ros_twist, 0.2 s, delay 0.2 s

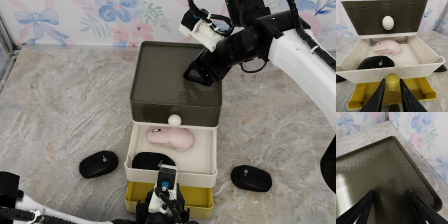R 456 -29 222, 35 58 -73, 86 -51 0, 73. L 205 27 106, 93 -11 -34, -13 -99 -3, 29. Camera -111 11 778, 61 3 -79, 4 -100 -1

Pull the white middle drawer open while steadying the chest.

right_twist: {linear: {x: 0.002, y: 0.001, z: 0.000}, angular: {x: 0.00, y: 0.00, z: 0.00}}
right_gripper: {position: 0.072}
left_twist: {linear: {x: -0.045, y: 0.003, z: 0.001}, angular: {x: 0.00, y: 0.00, z: 0.00}}
left_gripper: {position: 0.024}
